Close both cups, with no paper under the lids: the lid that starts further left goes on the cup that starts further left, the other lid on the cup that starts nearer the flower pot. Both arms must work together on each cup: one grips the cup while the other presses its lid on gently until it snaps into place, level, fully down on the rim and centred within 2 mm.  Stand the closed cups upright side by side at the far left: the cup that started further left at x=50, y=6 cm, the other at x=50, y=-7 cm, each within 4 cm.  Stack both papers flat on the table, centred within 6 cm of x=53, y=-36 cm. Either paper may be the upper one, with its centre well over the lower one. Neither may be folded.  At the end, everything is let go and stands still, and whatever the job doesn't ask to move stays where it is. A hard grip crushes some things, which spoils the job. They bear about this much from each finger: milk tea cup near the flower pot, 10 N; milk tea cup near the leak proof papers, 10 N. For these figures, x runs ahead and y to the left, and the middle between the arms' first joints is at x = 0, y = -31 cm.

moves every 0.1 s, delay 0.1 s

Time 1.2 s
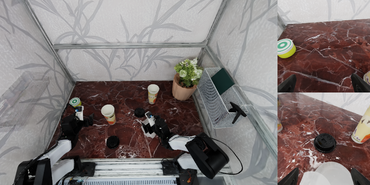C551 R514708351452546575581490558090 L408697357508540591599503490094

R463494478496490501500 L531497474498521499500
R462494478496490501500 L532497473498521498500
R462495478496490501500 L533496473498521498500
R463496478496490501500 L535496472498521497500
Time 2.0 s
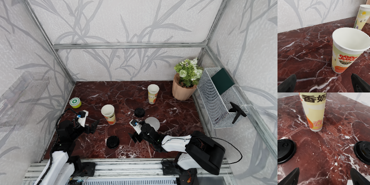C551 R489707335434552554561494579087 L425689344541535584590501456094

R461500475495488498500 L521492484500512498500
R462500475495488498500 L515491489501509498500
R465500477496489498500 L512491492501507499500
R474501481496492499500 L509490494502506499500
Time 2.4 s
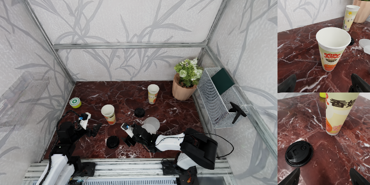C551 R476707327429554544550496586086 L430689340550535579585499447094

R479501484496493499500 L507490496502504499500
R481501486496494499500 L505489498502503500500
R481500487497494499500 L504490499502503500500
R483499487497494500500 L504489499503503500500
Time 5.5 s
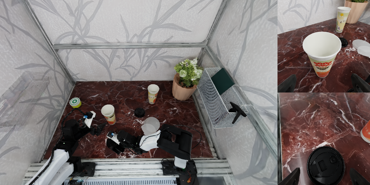C551 R457718317427563526534501594086 L438689343557534575580498440094

R489507507503503505500 L510505525506495497500
R492506507503502505500 L510501525507495497500
R494503507503502505500 L510497525507495497500
R495501506503502505500 L509493524507495497500
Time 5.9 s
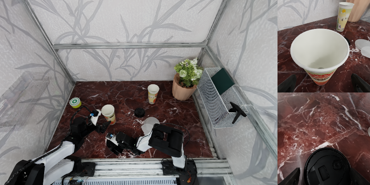C551 R454723317426562527535501594086 L443695349557534575580497440094

R496500506503502504500 L508489523507495497500
R498500505502502503500 L506486521507495497500
R500500504502502502500 L504489517506496497500
R501500504 L503494514504496498500
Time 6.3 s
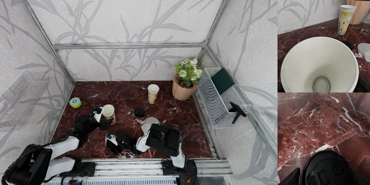C551 R453724317424560527535501594086 L447694355557531576580499441094

R501500504 L502497512503497498500
R502500504 L502497510502497498500
R502500504 L502497509502497498500
R502500503 L503498509501497498500
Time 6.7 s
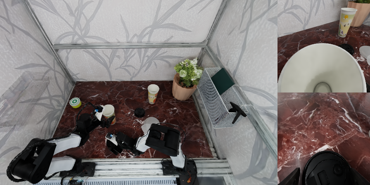C551 R453724318424559528535501594086 L448694358557529577581499441094

R502500502 L501499507501497499500
R502501501 L499500506501497499500
R503502500 L498500503501497499500
R503502500 L498501503500497499500
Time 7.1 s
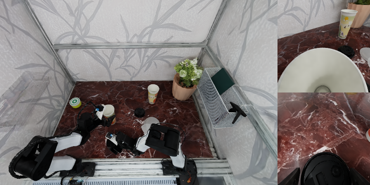C551 R453723319424558530536500593086 L449693359557528577581499441094

R502502500 L498501502
L498501502
L498501502
L498501501
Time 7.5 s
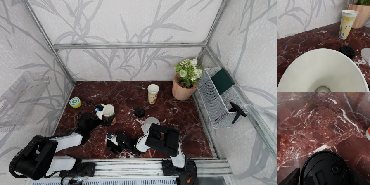C551 R453724318424558530536500593086 L449693360556528578582499442094

hold
hold
hold
L500502499
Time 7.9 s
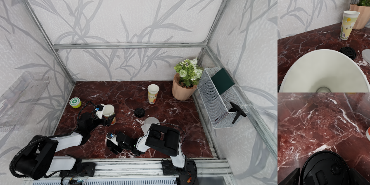C551 R453724318424558530536500593086 L449693360555527579582499443094

L500502499
L500502499
L500502499
L500502499
R500500499500500500495 L500502499500500500495
R500500499500500500495 L500502499500500500495
R500500500500500500495 L500502499500500500495
R500499500500500500495 L500502499500500500495
R500499500500500500495 L500502499500500500495
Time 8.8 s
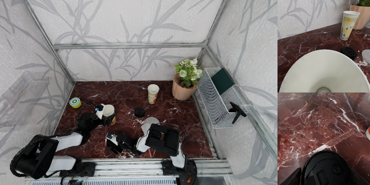C551 R453724318424558530536500593081 L449693360555527579582499443088

R500500500500500500495 L499502499499500501495
R500500500500500500495 L499501499499500501495
R500500500500500500495 L499501499500500500495
R500500500500500500495 L499500499500500500495
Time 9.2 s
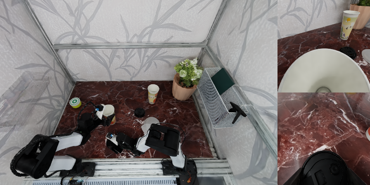C551 R453724318424558530536500593074 L449693360555527579582499443081

R500500500500500500495 L500500499500500500495
R500500500500500500495 L500499500500500500495
R500500500500500500509 L500499500500500500495
L500499500500500500495
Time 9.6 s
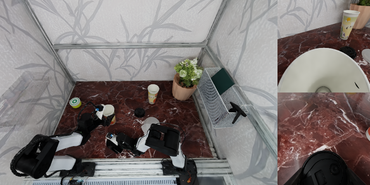C551 R453724318424558530536500593073 L449693360555527579582499443079

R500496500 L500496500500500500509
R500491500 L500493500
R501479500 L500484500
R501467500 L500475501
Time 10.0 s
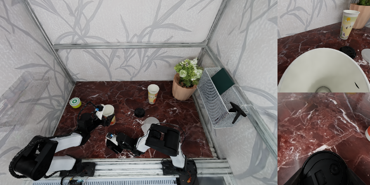C551 R453724318424558530536500593073 L449693359555528579582499443079

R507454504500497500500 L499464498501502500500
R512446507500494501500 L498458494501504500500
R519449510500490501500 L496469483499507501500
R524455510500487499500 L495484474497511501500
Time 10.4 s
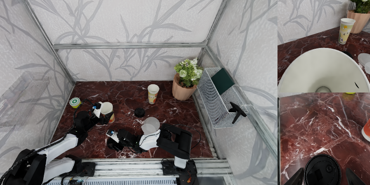C551 R456712320423558529535500594073 L448681358556524579582500442079

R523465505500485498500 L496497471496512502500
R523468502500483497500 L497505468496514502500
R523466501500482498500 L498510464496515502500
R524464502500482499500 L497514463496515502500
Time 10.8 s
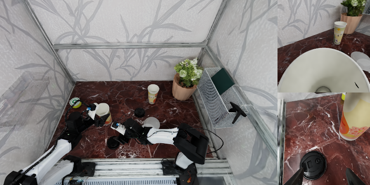C551 R465701326422558522527501596073 L445677350562524575577500436079

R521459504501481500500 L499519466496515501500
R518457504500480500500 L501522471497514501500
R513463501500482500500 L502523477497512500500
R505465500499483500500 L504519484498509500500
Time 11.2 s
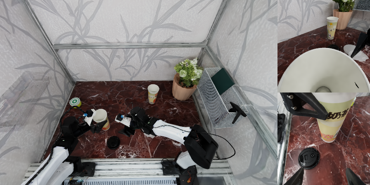C551 R471691333420558513516500599073 L443682342568526568571499429079

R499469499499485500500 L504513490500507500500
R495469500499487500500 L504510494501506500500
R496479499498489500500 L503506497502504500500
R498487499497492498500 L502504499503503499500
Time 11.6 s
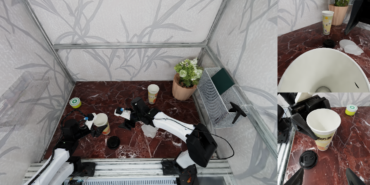C551 R470681336418557506506498600073 L443687338571529564568497426079

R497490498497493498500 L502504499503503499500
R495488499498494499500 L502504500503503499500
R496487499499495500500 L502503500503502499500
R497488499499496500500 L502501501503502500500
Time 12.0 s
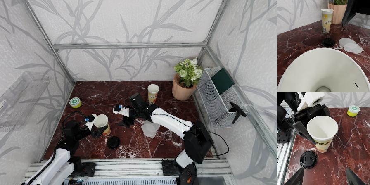C551 R468678337419559501501499600073 L443690338572528564567497426079

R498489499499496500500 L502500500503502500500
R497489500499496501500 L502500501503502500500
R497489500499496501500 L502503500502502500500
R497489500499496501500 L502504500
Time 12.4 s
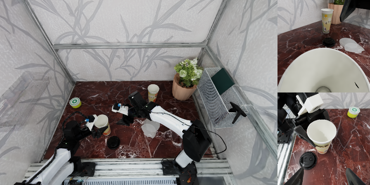C551 R467676339419559500500499600073 L443691338572528564567498426079

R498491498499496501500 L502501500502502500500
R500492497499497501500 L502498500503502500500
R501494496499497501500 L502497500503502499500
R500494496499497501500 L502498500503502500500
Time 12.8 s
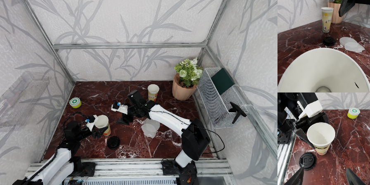C551 R467675339419559500499500600073 L443692338572528564567498426079

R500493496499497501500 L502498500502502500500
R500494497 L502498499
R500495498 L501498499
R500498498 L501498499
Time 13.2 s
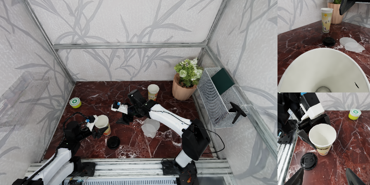C551 R467674339419558498497500600073 L444692338572527564566499425079

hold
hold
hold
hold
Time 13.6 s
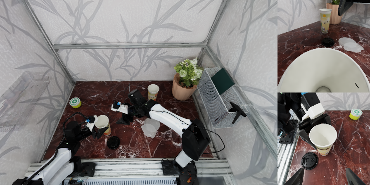C551 R467674338419558497497501600073 L444692338573527563565499424079

R499502499500502500500 L499497501
R499505497 L499495501
R498513492500507500500 L500488501
R498521487501512500500 L500481501
R496528479501517500500 L500472504
R494525480503521502500 L500471506
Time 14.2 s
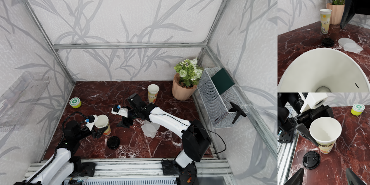C551 R467681334420560498501504600073 L444689338573527563565499424079

R493516489505521504500 L499479506
R493516494505523505514 L499483509497499500500
R492516495506525505500 L498485513497498500500
R494516493505525505496 L499484514
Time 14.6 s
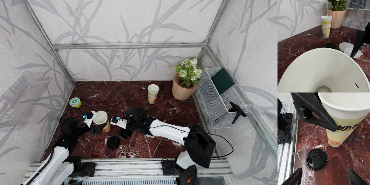C551 R466692325423563509515503599082 L444681340573526563566500425079

R494517492505526505500 L499487520
R494517494505528507500 L500490524499497500500
R495515495505527507506 L500492525500496500500
R496520495504526506510 L509491528502497500500
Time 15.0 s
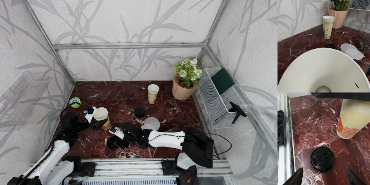C551 R464701316426563523530501595076 L444681346573529563566497425079

R497522497504527506508 L518489531503498499500
R499517500503524506500 L524493528504500499500
R501511502503520506500 L524499523505499499500
R502501509503516506500 L517503516505498499500
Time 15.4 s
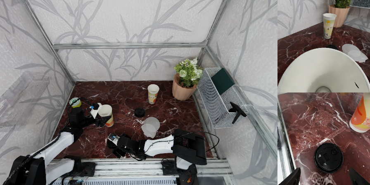C551 R462709311431563536546499589084 L450683352574531560564496423079

R503497510503512506500 L512505512505497499500
R504497508503509504500 L504503509504496499500
R504498506503507503500 L501507506503496499500
R504500505502506502500 L500509504502497499500
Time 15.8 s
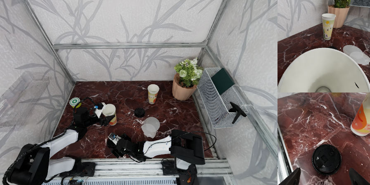C551 R462709312432560542552500585084 L454686355574529561564498423079

R504500504502505502500 L500510503
R503500503502504502500 L500510502
R502501502 L500508502
L500509502
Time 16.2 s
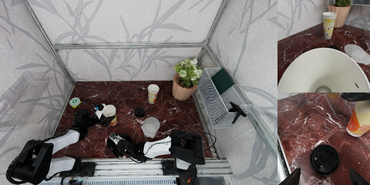C551 R463709313433559545556499583084 L453689355574528561564499423079

L500508502
L500508502
L500507502
L500506501
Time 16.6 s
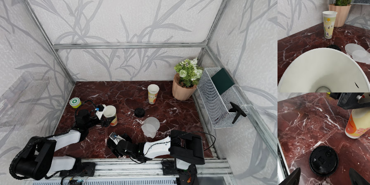C551 R463709313433557547557499582084 L454691356574527562564500423079

L500505501
L500502501
L500503501
L500504500
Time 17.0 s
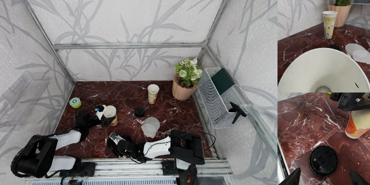C551 R463709313433558547557499582084 L454691356574526562564500423079

L500504500498498500500
L499504500
L499503501
L499502500
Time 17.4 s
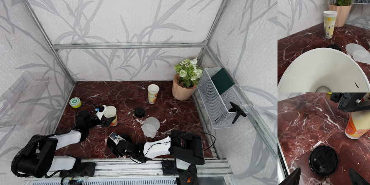C551 R463709313433558547557499582084 L454692356573527563565499424079

hold
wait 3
R499502500
R497504502
R491510506
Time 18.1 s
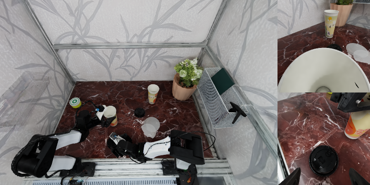C551 R463709313433558547557499582084 L453692356573527563566499425079

R485512510
R479512513
R475506515501500505500
R477497514501500506500
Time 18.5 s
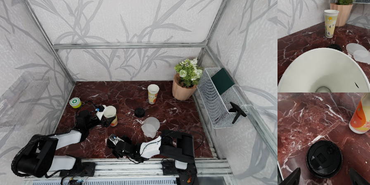C551 R462718314436562545556497583084 L453692356573528563566499425079

R480496512502500506500
R483496510502500506500
R485498509502500505500
R488499508501500505500
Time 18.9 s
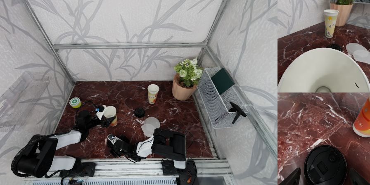C551 R458722316435562545556498583084 L453693356573528563566499425079

R489497508501500505500
R489496508502500505500
R490495508502500505500
R491496507502501504500
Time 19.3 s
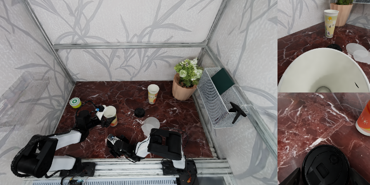C551 R457724316435561545555499583084 L453692356573528563566499425079

R492499507501501504500
R494499507501501503500
R495499506
R497499506
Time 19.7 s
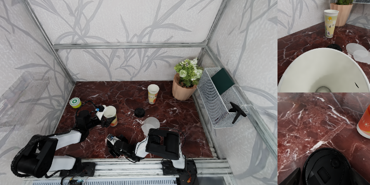C551 R455724317433559545555500583084 L453692356573528563566499425079

R498499506
R498499506
R498499505
R498499505
R499499503
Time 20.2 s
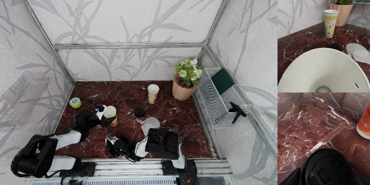C551 R455724317433558545556500583084 L453692356573528563566499425079

R499499502
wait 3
R499499502
R499498505
R499498505500500500495
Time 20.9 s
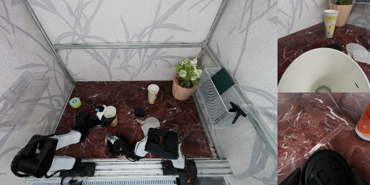C551 R455724318433558546556500583084 L453692356573528563566499425079

R500499502500499500495
R500500499500499499495
R500500498500499499495
R500500499500500500495
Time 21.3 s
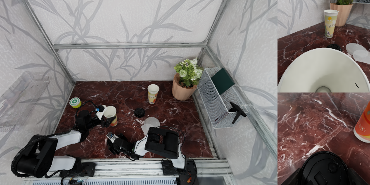C551 R455724320433558546556500583079 L453692356573528563566499425079

R500499499500500500495
R500499499500500500495
R500499499500500500495
R500499500500500500495
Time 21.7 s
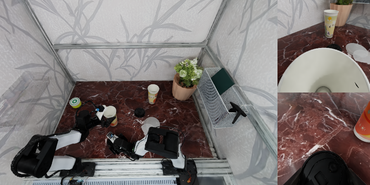C551 R455724320433558546556499583074 L453692356573528563566499425079

R500499500500500500495
R500499500500500500509
hold
hold
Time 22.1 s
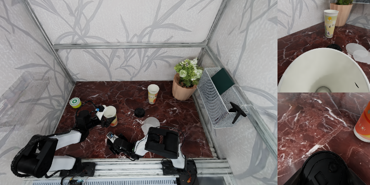C551 R455724320433558546556499583074 L453692356573528563566499425079

hold
R500494500
R500490500
R501478500
R501466500
R506453505500497502500
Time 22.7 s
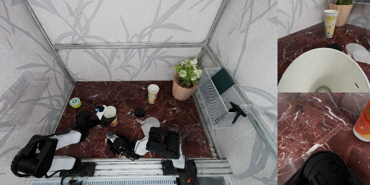C551 R456722319434560546556499583074 L453692356573528563566499425079

R512449509500494503500
R525452515500490501500
R534457517500487499500
R542463516499482497500
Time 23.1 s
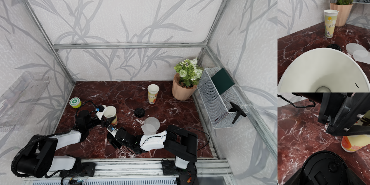C551 R459704325429556544553501585074 L453692356573528563566499425079

R545466515499478495500
R541467517498474495500
R535466518498471496500
R520464520498469498500
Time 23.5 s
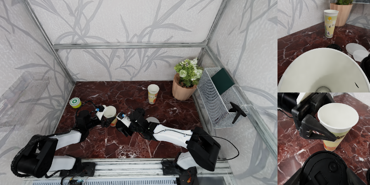C551 R474690338426557536543499590074 L453692356573528563566499425079

R512466519498467499500
R502476516497468498500
R499486514496470498500
R499494507495475498500
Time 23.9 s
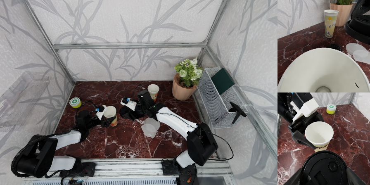C551 R478676353420557520522496598074 L453692356573528563566499425079

R500495503495479499500
R500497497495484500500
R500498495496487500500
R500502492496491500500
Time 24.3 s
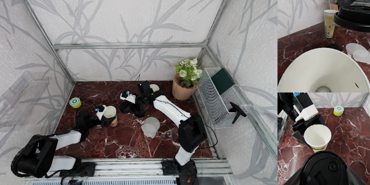C551 R477673358419558506505497600074 L453692356573528563566499425079

R499503492496494500500
R499504493496496501500
R499503495496497501500
R498502496497497502500
